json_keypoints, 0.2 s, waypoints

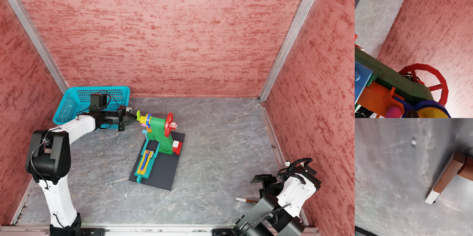R 147 -376 91, 27 34 -90, -95 -5 -30, 69. L 433 95 187, 8 -98 -17, 47 -12 87, 0. Camera -123 -66 882, 63 -1 -78, 0 -100 1
{"right": {"points": [115.0, -416.6, 198.7, 189.5, -373.5, 103.9, 104.5, -377.8, 77.1]}, "left": {"points": [424.0, 212.3, 207.5, 438.2, 93.4, 195.4, 428.7, 95.7, 177.9]}}

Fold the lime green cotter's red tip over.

{"right": {"points": [109.8, -428.9, 197.5, 173.1, -390.5, 93.0, 84.6, -386.5, 79.3]}}
